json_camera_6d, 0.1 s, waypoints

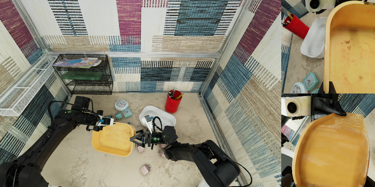R -41 225 669, -100 -6 -5, -6 10 99, 92. L -148 155 697, 82 24 53, -13 96 -24, 6. Camera 840, 1 -69 -73
{"right": {"position": [-0.041, 0.225, 0.669], "rotation": [0.051, -0.994, 0.100, -0.055, 0.098, 0.994], "gripper": 0.092}, "left": {"position": [-0.148, 0.155, 0.697], "rotation": [0.563, -0.131, -0.816, -0.126, 0.962, -0.242], "gripper": 0.006}}

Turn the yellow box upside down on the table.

{"right": {"position": [-0.042, 0.224, 0.675], "rotation": [0.064, -0.993, 0.100, -0.028, 0.099, 0.995], "gripper": 0.092}, "left": {"position": [-0.148, 0.155, 0.697], "rotation": [0.566, -0.130, -0.814, -0.133, 0.960, -0.246], "gripper": 0.000}}
